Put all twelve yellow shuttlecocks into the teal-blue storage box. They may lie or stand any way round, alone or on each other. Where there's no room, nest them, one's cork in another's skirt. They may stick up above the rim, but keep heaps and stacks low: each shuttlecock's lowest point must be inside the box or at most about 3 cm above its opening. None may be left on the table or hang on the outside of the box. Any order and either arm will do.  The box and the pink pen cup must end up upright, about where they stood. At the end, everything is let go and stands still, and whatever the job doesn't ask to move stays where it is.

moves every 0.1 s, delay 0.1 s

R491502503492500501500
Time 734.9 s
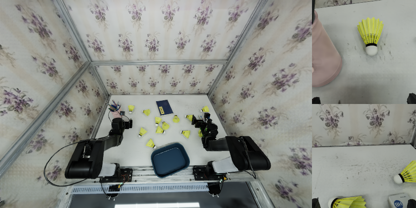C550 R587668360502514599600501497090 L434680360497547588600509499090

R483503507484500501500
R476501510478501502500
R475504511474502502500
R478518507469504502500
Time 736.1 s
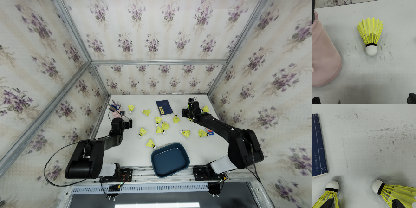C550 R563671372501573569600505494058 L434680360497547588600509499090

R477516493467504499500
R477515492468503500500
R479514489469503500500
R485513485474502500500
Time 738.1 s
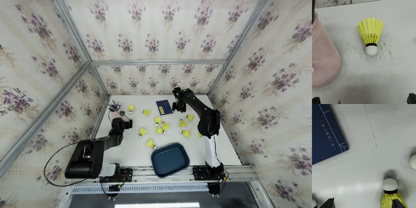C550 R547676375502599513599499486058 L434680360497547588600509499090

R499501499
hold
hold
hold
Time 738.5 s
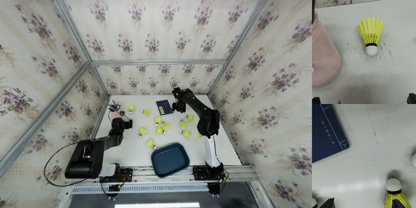C550 R547677374502599511599499486058 L434680360497547588600509499090

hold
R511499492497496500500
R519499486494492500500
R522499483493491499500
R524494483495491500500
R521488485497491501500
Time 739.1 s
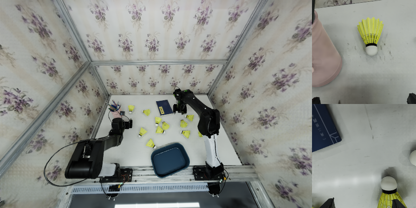C550 R550680371503600505600498491058 L434680360497547588600509499090

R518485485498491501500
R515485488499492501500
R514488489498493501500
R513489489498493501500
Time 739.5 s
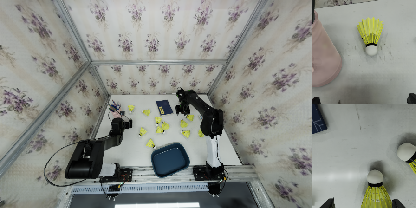C550 R555679368502600501600498497058 L434680360497547588600509499090

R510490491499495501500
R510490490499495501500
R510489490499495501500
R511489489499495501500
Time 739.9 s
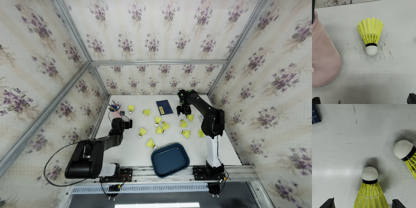C550 R557680367502600499600498501058 L434680360497547588600509499090

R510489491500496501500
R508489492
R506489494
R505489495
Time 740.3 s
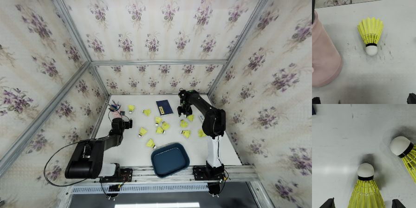C550 R558680365502600497600498504058 L434680360497547588600509499090

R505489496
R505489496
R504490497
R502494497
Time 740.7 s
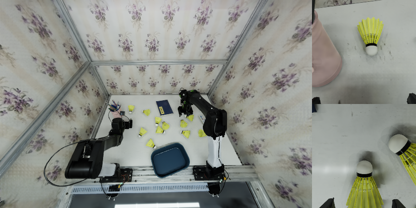C550 R559678365502600498600499505058 L434680360497547588600509499090

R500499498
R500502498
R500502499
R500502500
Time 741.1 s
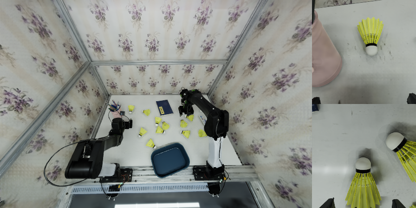C550 R559676364501600499600499505058 L434680360497547588600509499090

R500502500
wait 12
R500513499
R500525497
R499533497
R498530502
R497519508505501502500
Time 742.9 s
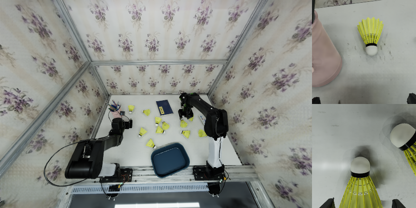C550 R560685361503600494600498506058 L434680360497547588600509499090

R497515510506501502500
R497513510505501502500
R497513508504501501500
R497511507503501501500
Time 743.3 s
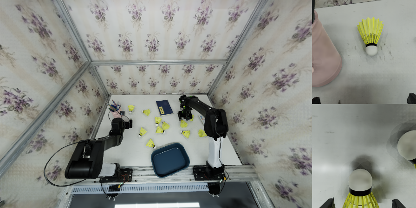C550 R560690361502600496600498506058 L434680360497547588600509499090

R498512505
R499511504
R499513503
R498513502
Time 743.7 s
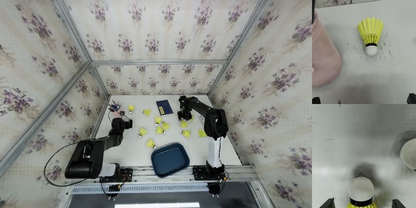C550 R560692362501600498600499506058 L434680360497547588600509499090

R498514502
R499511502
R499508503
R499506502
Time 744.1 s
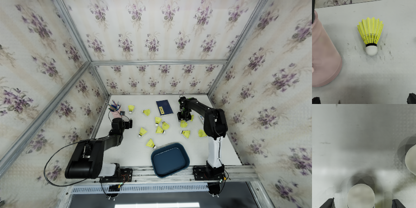C550 R560695362501600498600499506058 L434680360497547588600509499090

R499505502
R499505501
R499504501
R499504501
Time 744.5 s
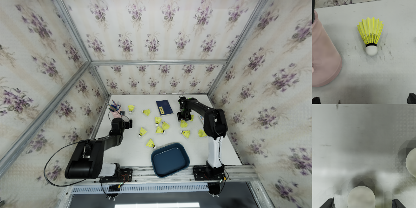C550 R560695363501600498600499506058 L434680360497547588600509499090

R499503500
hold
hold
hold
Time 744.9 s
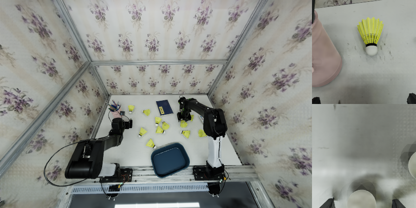C550 R560696363501600498600499505058 L434680360497547588600509499090

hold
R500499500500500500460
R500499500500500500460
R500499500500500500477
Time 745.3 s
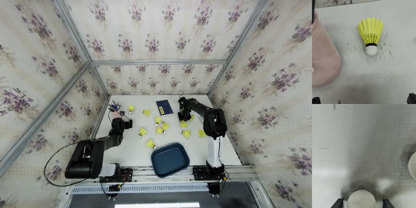C550 R559696363501600498600499505034 L434680360497547588600509499090

R500499500500500500488
R500499500500500500488
R500499500500500500488
R500485499500496500490
R500470498500493500490
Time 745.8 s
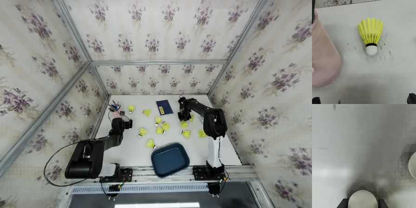C550 R560696363501600498600499505029 L434680360497547588600509499090

R497458494501485500490
R494449490502478501490
R491448480502473501490
R487448473502470501490
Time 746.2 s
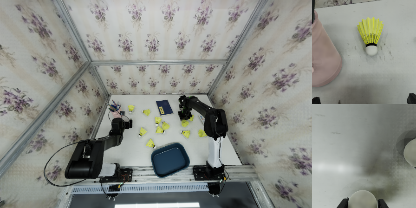C550 R559689361501600496599499516029 L434680360497547588600509499090

R484453468502469501490
R484460463502469500490
R485469458500469500490
R486475457500470500490
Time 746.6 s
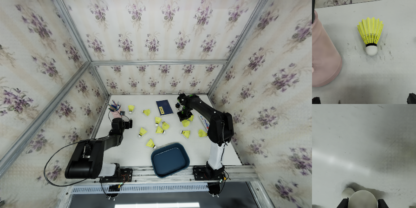C550 R554677352501600498591500542029 L434680360497547588600509499090

R485478458500470500490
R485480458501470500490
R484480458501470500490
R484481458501471501490
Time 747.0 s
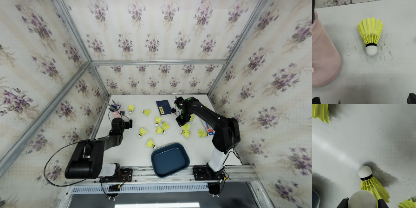C550 R548673340502600497575500566029 L434680360497547588600509499090

R485482459501471501490
R486483459501471501490
R486483458501471501490
R486484457501471501490
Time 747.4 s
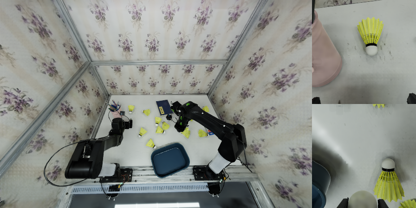C550 R542669327502600498553500585029 L434680360497547588600509499090

R486486457501472501490
R486488457500472500490
R486491457500472500490
R487493457500472500490
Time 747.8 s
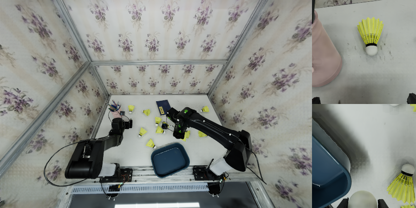C550 R536666314502600499527500596029 L434680360497547588600509499090

R488499457500472501490
R488502459501473501490
R488511464501473502490
R487517469501473503490
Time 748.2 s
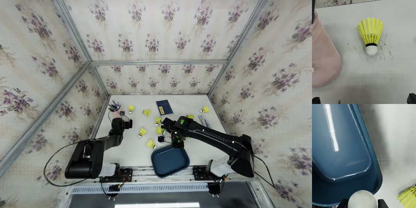C550 R531668300504600498499502600029 L434680360497547588600509499090

R489525478501473503490
R488530484501472504490
R490532492502478505490
R490531498502484506490
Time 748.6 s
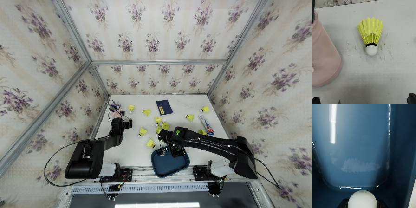C550 R530678292507600498474503597029 L434680360497547588600509499090

R490524501502489506490
R490521502502493505490
R491518502501495504490
R493518501501496503490
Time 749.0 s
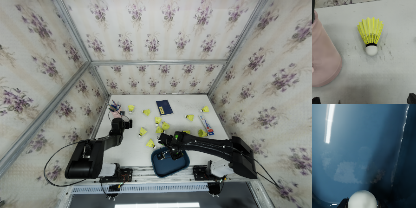C550 R529686292504600500466502594029 L434680360497547588600509499090

R494515500500496503490
R495512500500497502490
R495510499500497502490
R496507499500497502490
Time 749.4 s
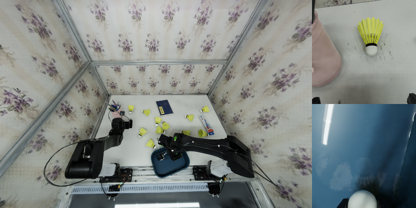C550 R529691292503600500465501594029 L434680360497547588600509499090

R498507498500497502490
R498507498500497501490
R498508498
R498506498
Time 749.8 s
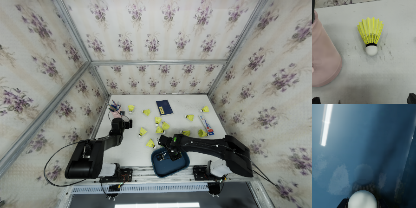C550 R528693293503600500465500594029 L434680360497547588600509499090

R498504498
R499501498
R499501497
R499501497
